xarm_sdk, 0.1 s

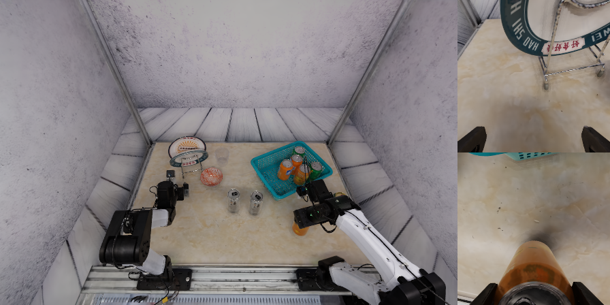R 201 -252 122, 26 6 -96, 25 -97 1, 65. L 384 325 81, 87 9 -48, 8 -100 -6, 88. Camera -125 53 898, 66 1 -75, 0 -100 -1
right.set_servo_cartesian([201.2, -252.5, 122.0, 179.6, -15.7, 14.7])
right.set_gripper_position(630)
left.set_servo_cartesian([384.4, 325.3, 81.4, -173.1, -60.9, -1.7])
left.set_gripper_position(850)

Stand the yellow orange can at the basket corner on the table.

right.set_servo_cartesian([214.9, -250.0, 121.8, 179.7, -21.4, 14.2])
right.set_gripper_position(579)
left.set_servo_cartesian([384.6, 325.4, 81.6, -173.1, -61.0, -1.7])
